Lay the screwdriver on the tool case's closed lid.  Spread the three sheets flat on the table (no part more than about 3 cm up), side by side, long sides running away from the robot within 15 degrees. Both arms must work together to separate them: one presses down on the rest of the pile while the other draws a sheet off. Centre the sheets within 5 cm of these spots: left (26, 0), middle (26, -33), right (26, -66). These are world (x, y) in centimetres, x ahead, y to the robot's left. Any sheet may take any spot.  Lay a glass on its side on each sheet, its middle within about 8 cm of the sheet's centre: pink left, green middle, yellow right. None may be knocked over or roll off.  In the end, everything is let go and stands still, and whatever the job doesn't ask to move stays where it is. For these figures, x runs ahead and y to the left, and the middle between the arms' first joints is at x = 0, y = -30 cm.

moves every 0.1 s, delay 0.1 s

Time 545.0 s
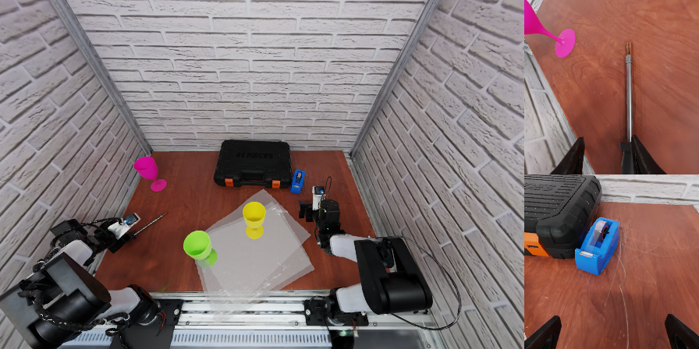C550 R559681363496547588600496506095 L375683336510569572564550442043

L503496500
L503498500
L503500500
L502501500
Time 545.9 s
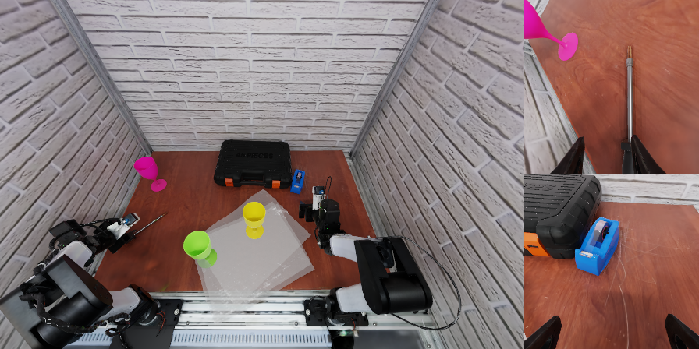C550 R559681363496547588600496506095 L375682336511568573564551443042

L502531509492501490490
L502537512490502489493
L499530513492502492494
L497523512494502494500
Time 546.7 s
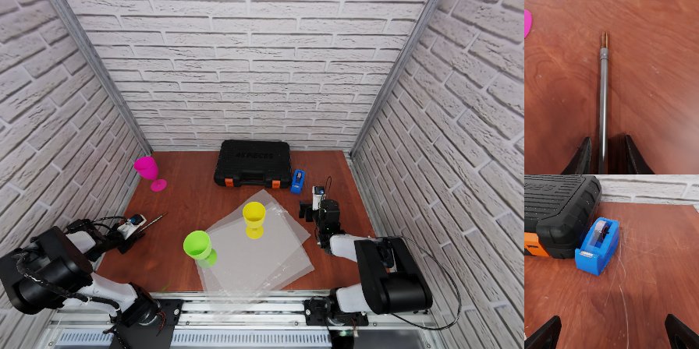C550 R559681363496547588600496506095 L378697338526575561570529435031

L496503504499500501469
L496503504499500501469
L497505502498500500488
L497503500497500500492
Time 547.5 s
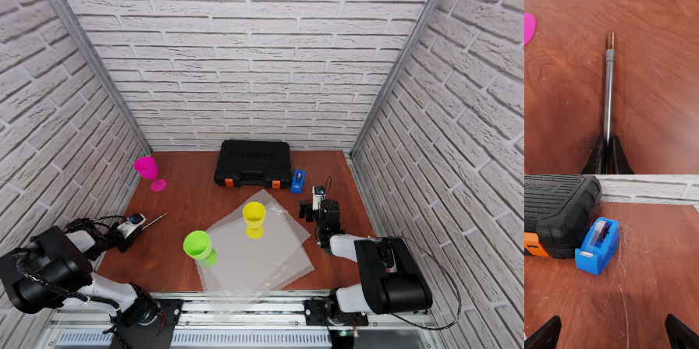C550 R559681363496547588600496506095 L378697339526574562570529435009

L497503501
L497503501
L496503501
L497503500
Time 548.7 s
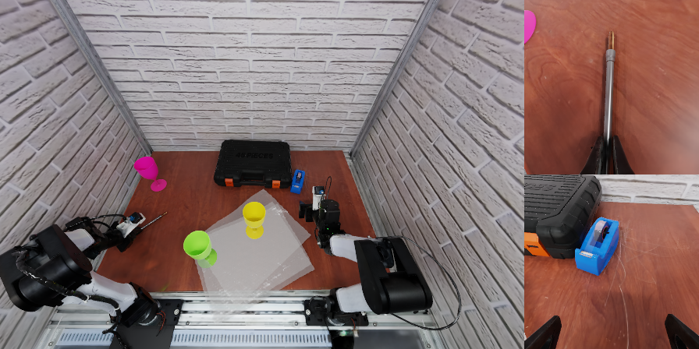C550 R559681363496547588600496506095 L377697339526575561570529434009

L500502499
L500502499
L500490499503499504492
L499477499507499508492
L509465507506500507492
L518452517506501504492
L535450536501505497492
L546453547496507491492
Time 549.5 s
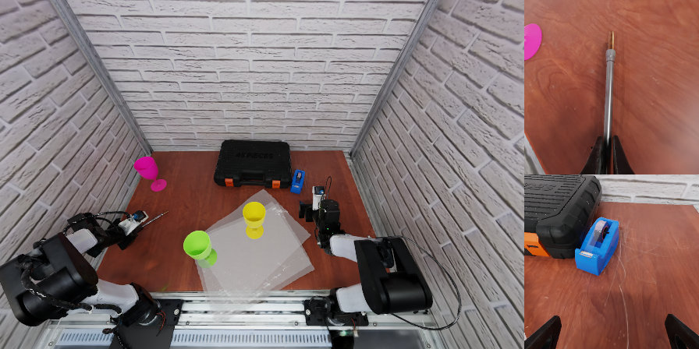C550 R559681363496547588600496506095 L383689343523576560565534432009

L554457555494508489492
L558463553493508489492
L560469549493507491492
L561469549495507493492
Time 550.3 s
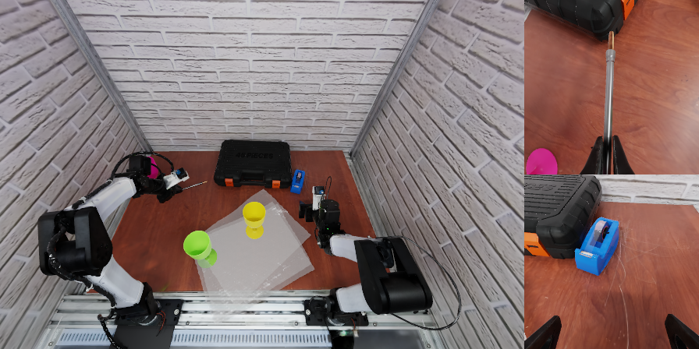C550 R559681363496547588600496506095 L423673378541580543546523414009

L563474553505501499492
L563475554507499499492
L562476557510497500492
L562475558512496500492
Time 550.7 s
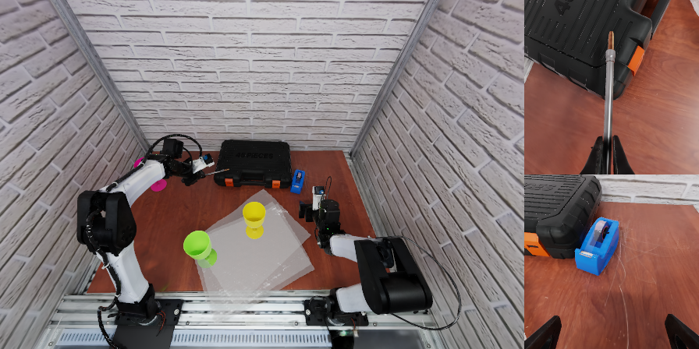C550 R559681363496547588600496506095 L446670395540580544541528413009

L561475561516494500492
L560474564519491500492
L551480557518491499492
L544484551517492498492
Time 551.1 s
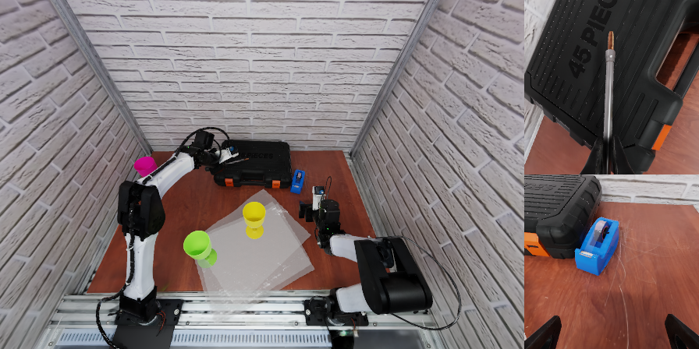C550 R559681363496547588600496506095 L468671411536576554541539418009

L527495531510497497493
L516501516504502497493
L505499509502502496493
L502493508503502496492
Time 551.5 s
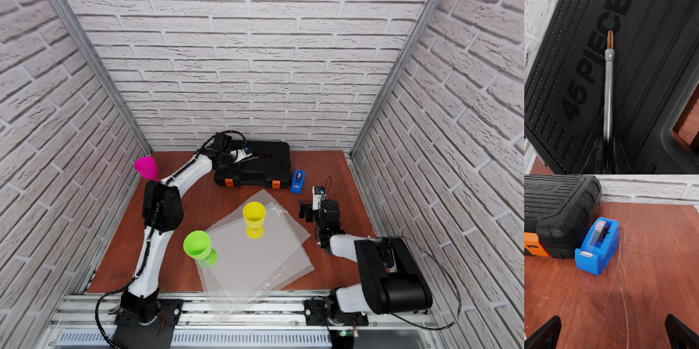C550 R559681363496547588600496506095 L476677416534575556541542419008

L501494506502501496493
L501497506502501496493
L501497506502501496493
L501496506502501496493
L500496505502501497493
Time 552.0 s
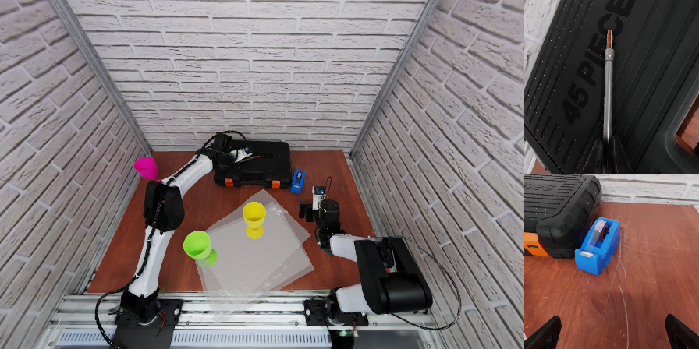C550 R559681363496547588600496506095 L477677416534575557541543419008

L500496504501501497493
L500496504501501497516
L501496504501501497516
L500495504501501497513
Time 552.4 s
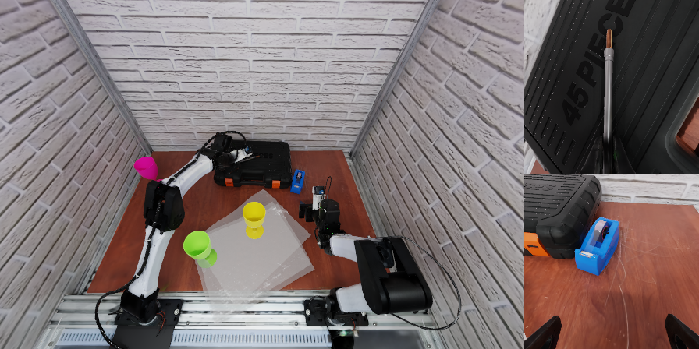C550 R559681363496547588600496506095 L476678417534575557541542419022

L501493504502501497500
L499487500502501497500
L498482497503501498500
L497474492503501498500
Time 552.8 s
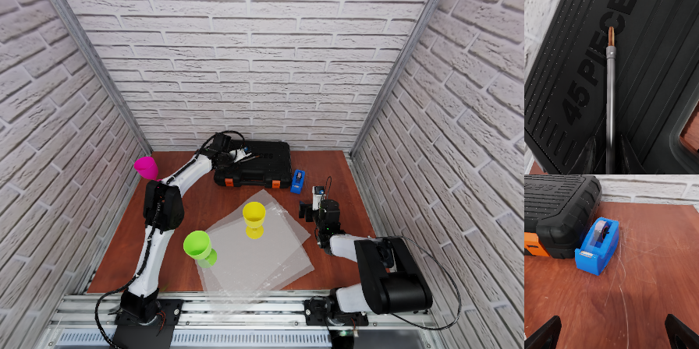C550 R559681363496547588600496506095 L476678417536574556542541419022

L495465487504500498500
L493455484504500498500
L493445485506500498500
L495449490507500498500
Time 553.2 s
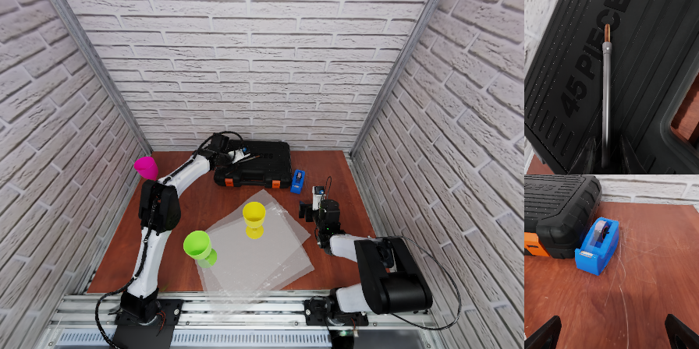C550 R559681363496547588600496506095 L474674414536574557542541419022

L496461491505500498500
L498474492503500499500
L498482494
L499482494
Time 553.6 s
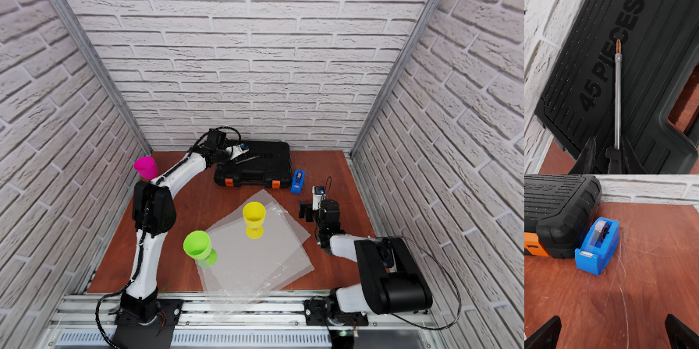C550 R559681363496547588600496506095 L474668414537572559542543420022

L499482494
L499482495
L499483497
L500489498
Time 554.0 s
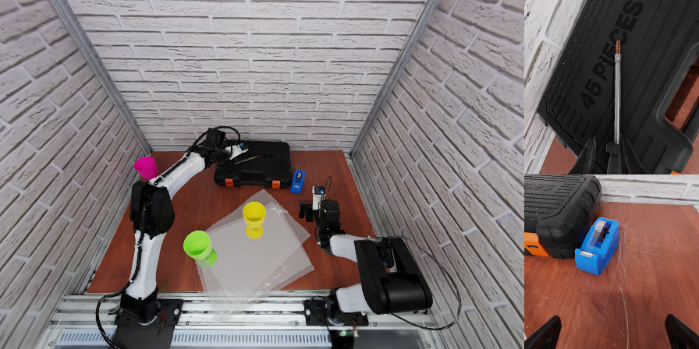C550 R559681363496547588600496506095 L473665413538571560543544421022

L500498499
L500505499
L500507500
L500506500
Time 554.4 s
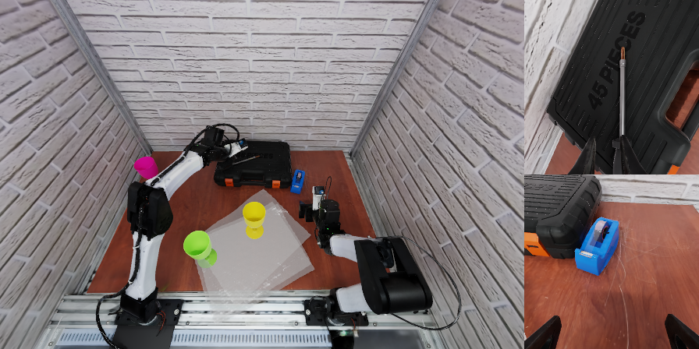C550 R559681363496547588600496506095 L473663412538570561543545422022

L500505500
L501504500
L501504501
L500504501
L500504501
L501504501
L500501496499502501500
L498499491498504501500
L490498469494511504512
L483496448490518505512
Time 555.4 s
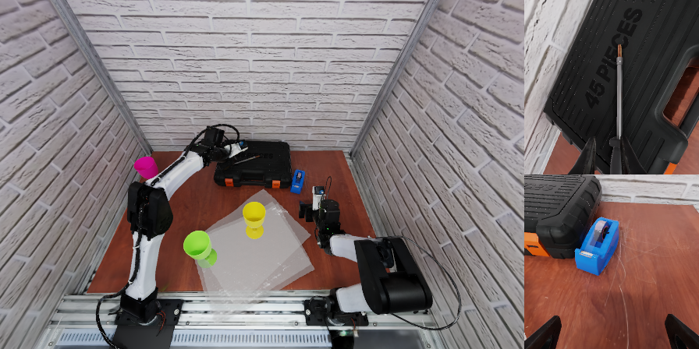C550 R559681363496547588600496506095 L473665410538573557540543419028

L469491429487522507519
L462481422488524507513
L456483420488524506521
L455492418487524506515
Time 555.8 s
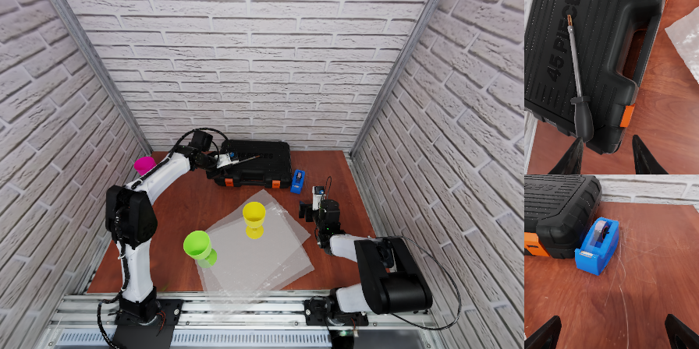C550 R559681363496547588600496506095 L460663390541583539520533408052

L454501417486523505523
L454504416486523505516
L457501415487523502523
L460497414489523499515
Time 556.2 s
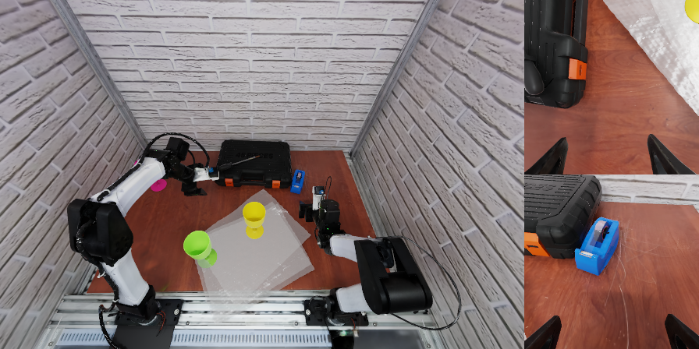C550 R559681363496547588600496506095 L445665370541589522503522403078

L469493411490522494512
L476491408491521491505
L491488408493518486500
L502487410494514483500
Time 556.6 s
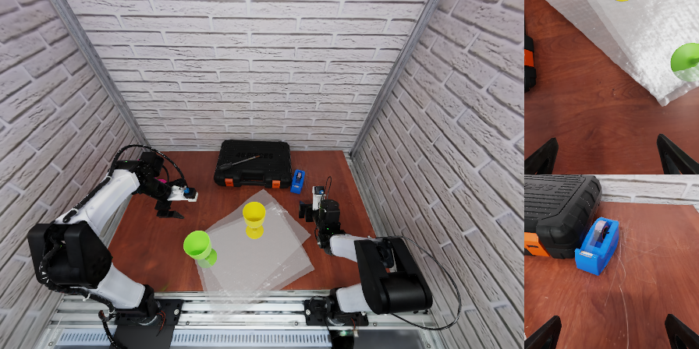C550 R559681363496547588600496506095 L430663343546589506486514402093

L508489427495508485500
L510491445494504488500
L507495468494500493500
L503499482494498496500
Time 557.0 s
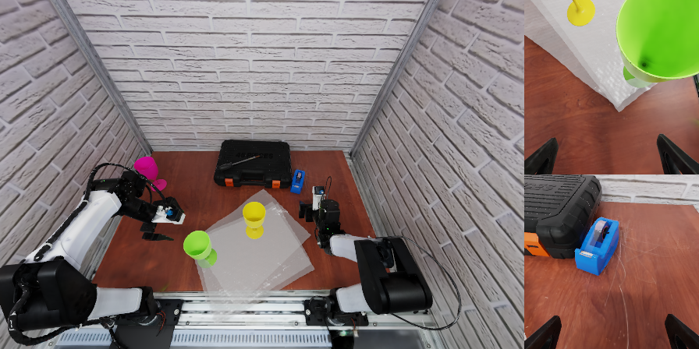C550 R559681363496547588600496506095 L430661326554584502482514403093

L502499488494498497500
L503498490495498498500
L504498490495499498500
L504498490495499497500
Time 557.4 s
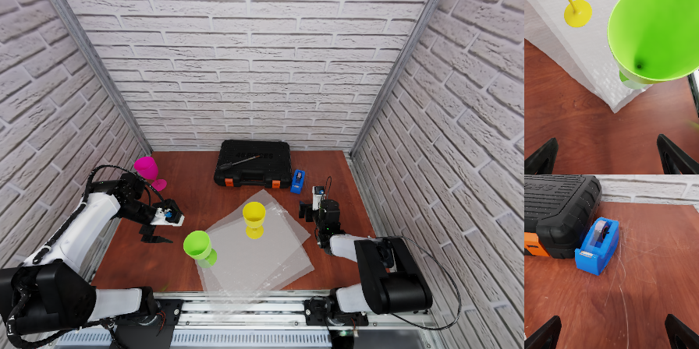C550 R559681363496547588600496506095 L430661326554584502483513402093

L503498490496499497500
L503498490496499498500
L503498491496499498500
L503497493497499498500
L503498496
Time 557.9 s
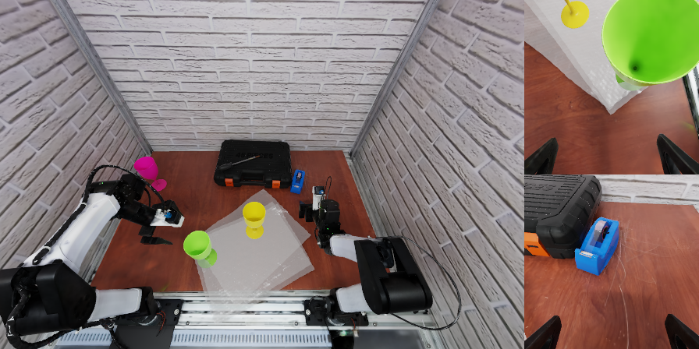C550 R559681363496547588600496506095 L430661324555584499484510402093

L502499498
hold
hold
hold
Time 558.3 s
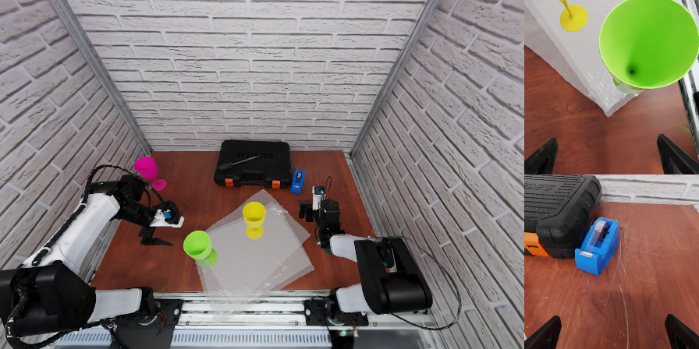C550 R559681363496547588600496506095 L431661323556583499484509402093

hold
L506501498500503500500
L512503495499505500500
L524506490498509500500
L533507486497512499500
L536509483496517500500
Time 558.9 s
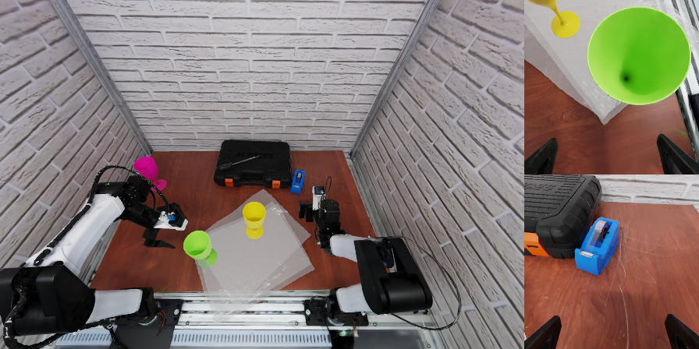C550 R559681363496547588600496506095 L437662319555583491475506403093

L535509482496519500500
L532510483496519500500
L529512485494518501500
L522512489495514501500
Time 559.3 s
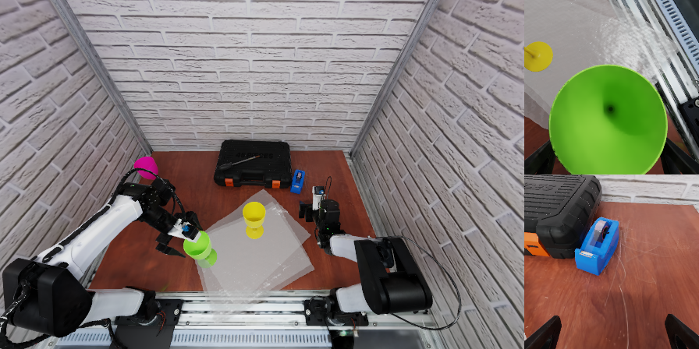C550 R559681363496547588600496506095 L448664311552582475455501411093

L516509494497510501500
L509505500499505500500
L505503503
L503503505
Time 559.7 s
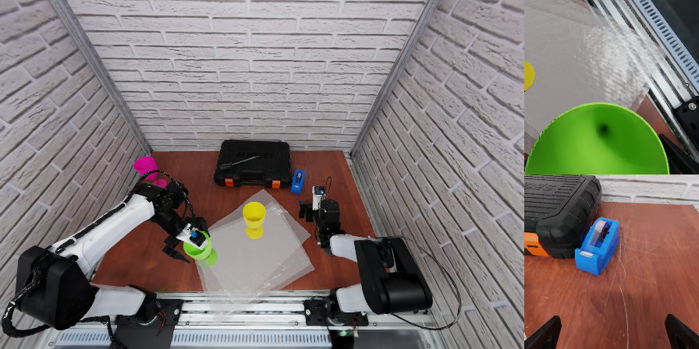C550 R559681363496547588600496506095 L451666309549581469448498414093

L503503505
L503503505501501500475
L503503505501501500475
L502502504500501500485
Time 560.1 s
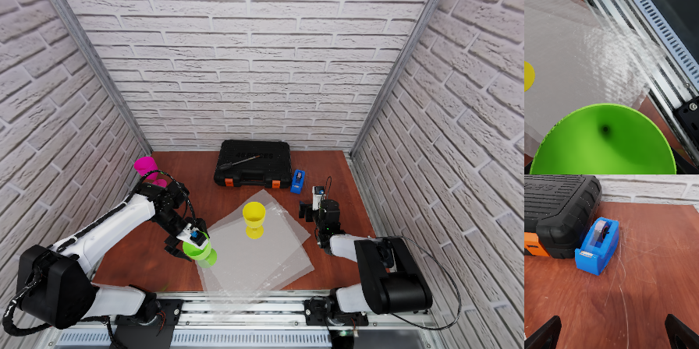C550 R559681363496547588600496506095 L452666309549581469448498415082

L501502504501501500488
L501501503501501500488
L501501503501501500488
L501501502
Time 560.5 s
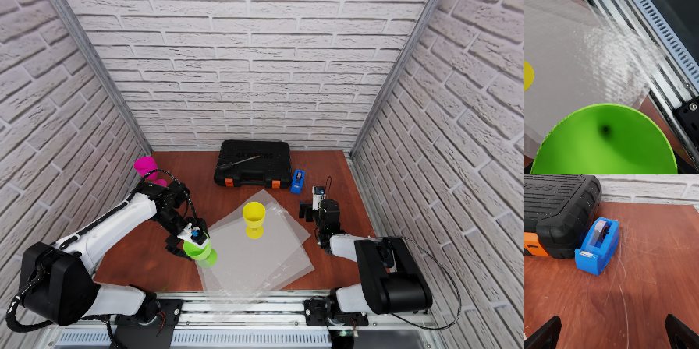C550 R559681363496547588600496506095 L452666309549581468448497415081

L501501502
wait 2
L500488501508500498490
L500476502514500496490
L499459507519495494490
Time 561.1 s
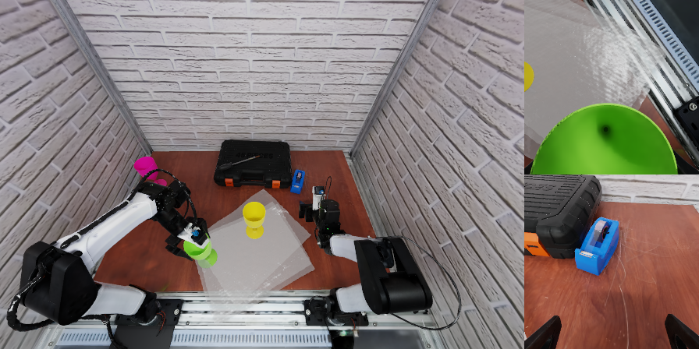C550 R559681363496547588600496506095 L453665310550582470447501415081

L497445511521490493490
L491448529505472498490
L486459544489456501490
L478474560479447503490
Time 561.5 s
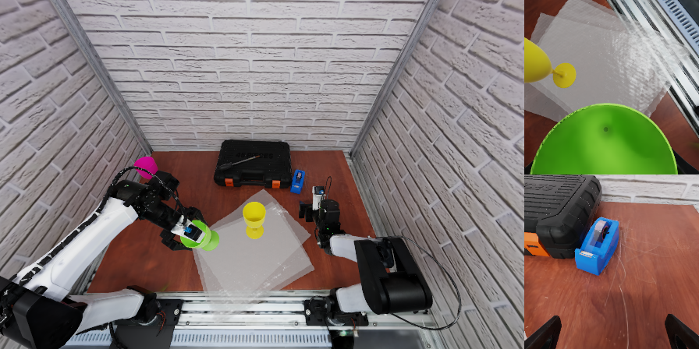C550 R559681363496547588600496506095 L452649319557582493464518409081

L473484566477445504490
L466487574482444505490
L462487579488443506490
L458488584493443505490
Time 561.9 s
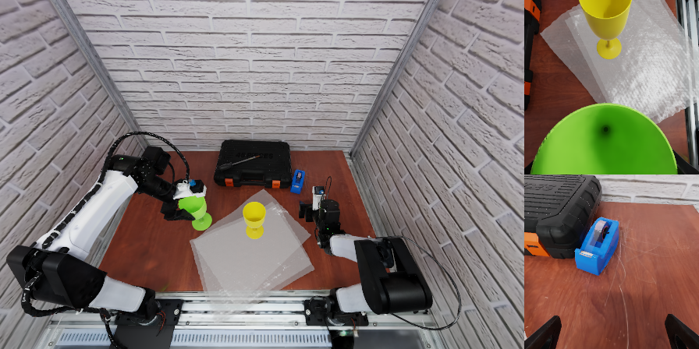C550 R559681363496547588600496506095 L447646340555584505508500400081

L455489589497443505490
L453491592501444504490
L452491594505444503490
L451491593508444501490
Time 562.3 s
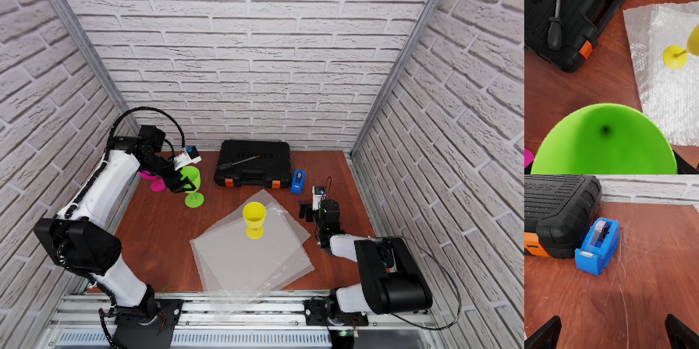C550 R559681363496547588600496506095 L436645371540587528561498420081

L450489594512444500490
L450490595515444497490
L450490595517445495490
L450494594519445493490
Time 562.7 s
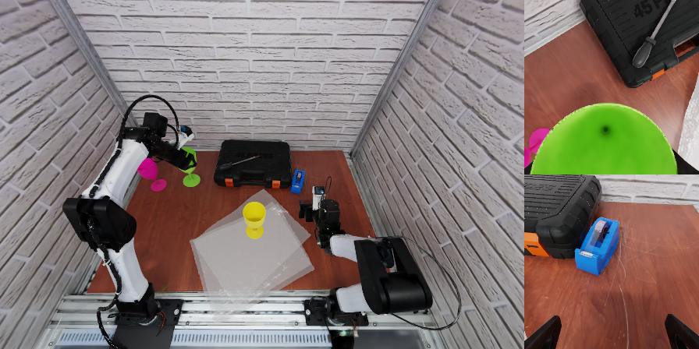C550 R559681363496547588600496506095 L428647395524585547588501452081

L449496593522445491490
L460510567514461494490
L471520542507476498490
L481524518500489501490
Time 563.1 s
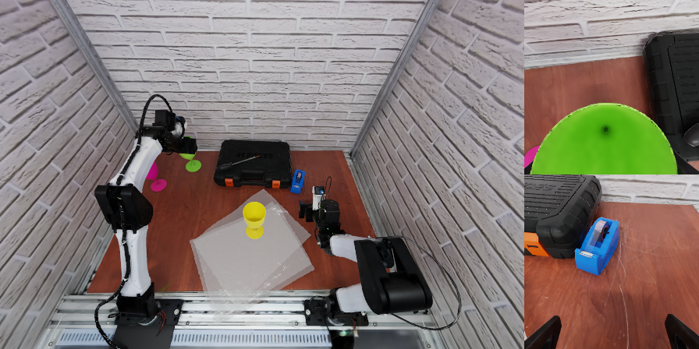C550 R559681363496547588600496506095 L420658419506580560600498493081

L486523507497496503490
L487518505498498503490
L486517505498497503490
L486514504499497503490
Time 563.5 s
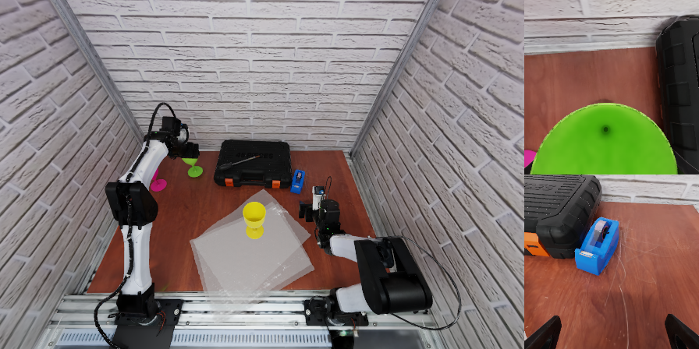C550 R559681363496547588600496506095 L420667420506583555600498494081

L486511504499497503490
L486509503500497503490
L486511503499497503490
L486511503499497503490
L486511503499497503490
L486511503499497503490
L485511503499497503490
L486511503499497503514
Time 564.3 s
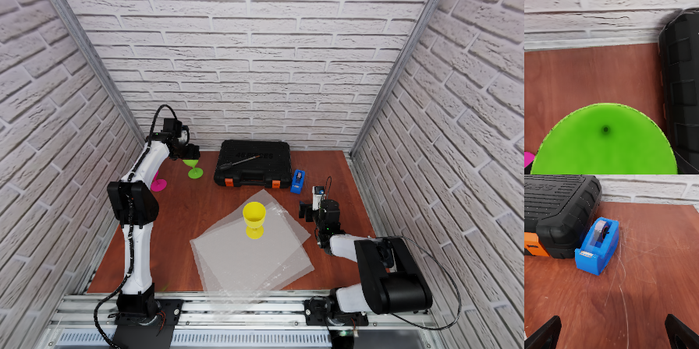C550 R559681363496547588600496506095 L420669420506584554600497493081

L488510503499497503514
L489510501499497503511
L496497500
L501499497
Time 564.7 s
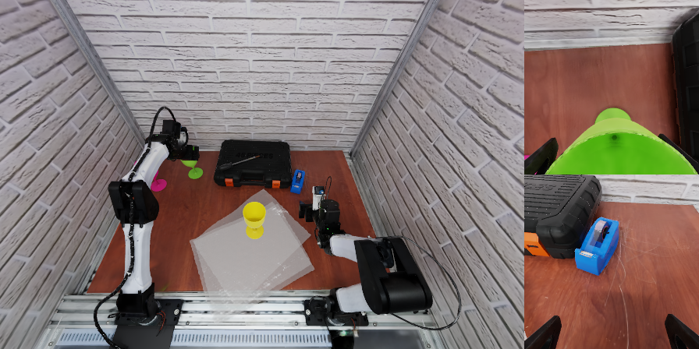C550 R559681363496547588600496506095 L417672422503584555600499496093

L501499496
L501499496
L500499496
L500499497
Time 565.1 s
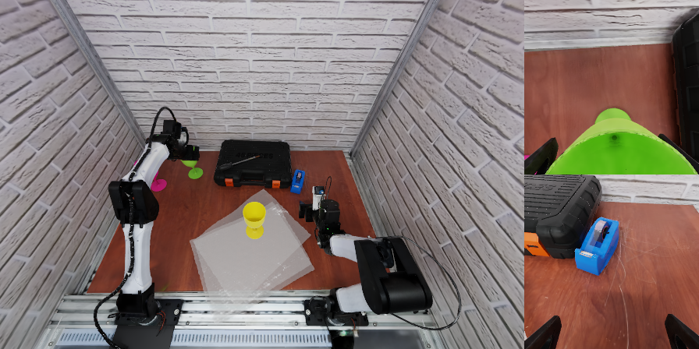C550 R559681363496547588600496506095 L417672422502583555600500496093

L500499497
L500499497
L500499497
L500499497
L500499497
L500500497
L500499497
L500499497
hold
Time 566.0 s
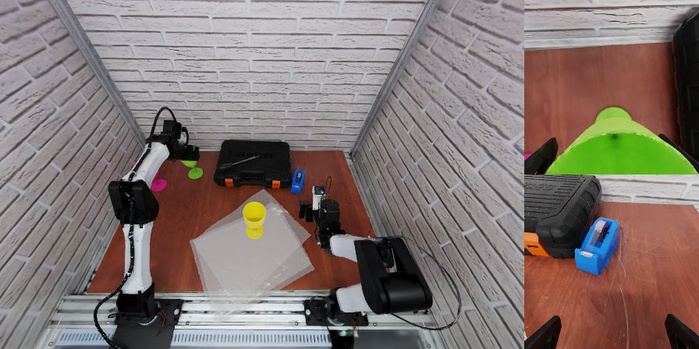C550 R559681363496547588600496506095 L417672421502584554600501496093

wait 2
L501498501
L501498501
R497497493 L501497498
R494494487501499501500 L501495495500501499500
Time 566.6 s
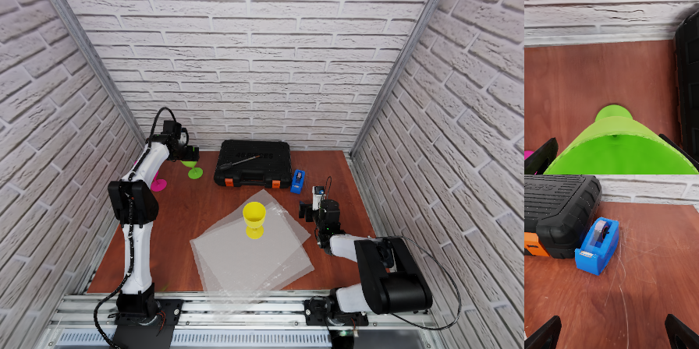C550 R559681363496547588600496506095 L417672420501584553600501496093

R486478479505497503500 L501491486499501499500
R478462476509496505500 L501486481499501499500
R472441483515494508500 L501481470499501499500
R471430491518494510500 L500472466501500499500
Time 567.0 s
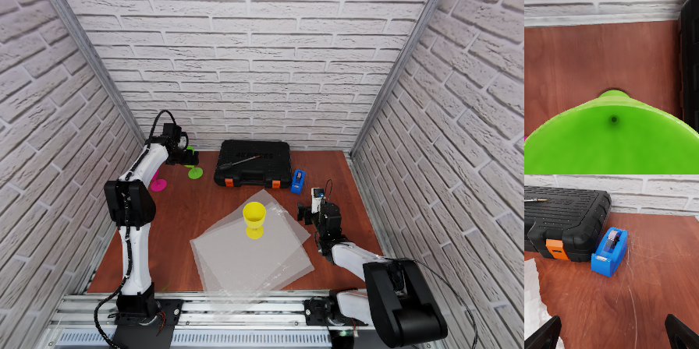C550 R552669357489536593599499512095 L416676411501590544600501496093

R473428493518494511500 L500460463504500499500
R473424495518494511500 L500452464506500499500
R474416493519494512500 L500457473507500499500
R476413489519494512500 L500466481507500499500
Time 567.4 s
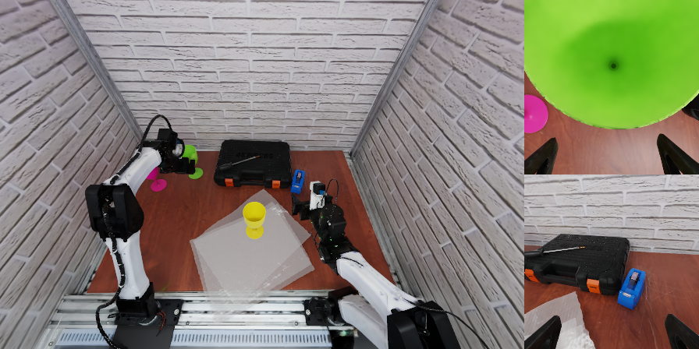C550 R544649355479518596598504520095 L416671397501592540600501496093

R478415482518493513500 L501477495507500499500
R480418477517492513500 L501482504507500499500
R481422471515491513500 L501482511508500499500
R481423466514490512500 L501481512508500499500
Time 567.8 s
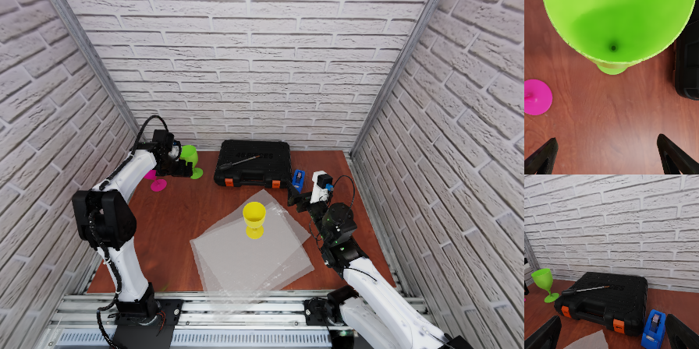C550 R535619349468491594594511533095 L416668391501592539600501496093

R478434459510487510500 L501481512508501499500
R476445455507484508500 L501481512508501499500
R471481459500483500500 L501481512508500499500
R466513465494483492500 L501482512508500499500
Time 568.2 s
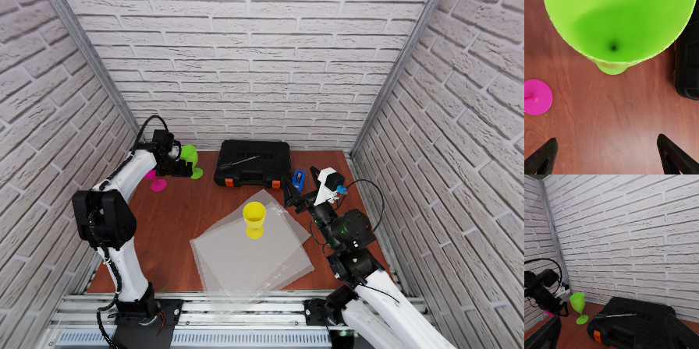C550 R526599335455475586586514549095 L415668391500592539600501496093

R465549478488485485500 L501482511508500499500
R468570487485488480500 L501483510507500499500
R474589495483491477500 L501488507505500499500
R478594495482492476500 L500494504
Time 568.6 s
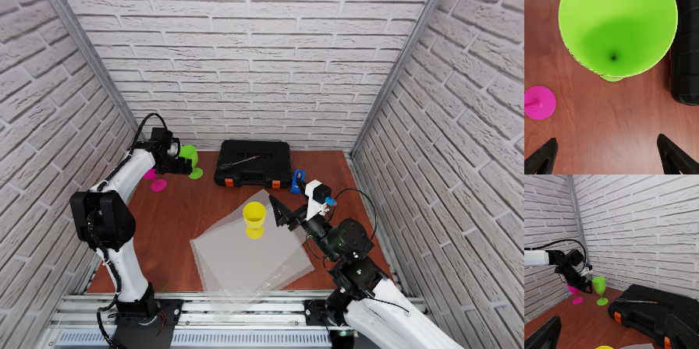C550 R516614328441492580580509560095 L416663394501589545600501496093

R484593492483493476500
R488590489484493477500 L501503499
R493586486485493478500 L501504499
R497582485486494479500 L501504499
